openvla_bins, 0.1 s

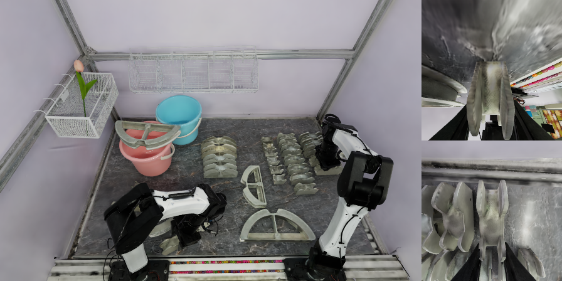R 499 111 937, 26 60 76, 6 78 -63, 32. L -119 357 765, -46 73 50, 47 68 -56, 57. Camera 864, 0 -64 -77

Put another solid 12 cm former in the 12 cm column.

128 128 128 128 128 128 0 127 128 127 124 125 130 128
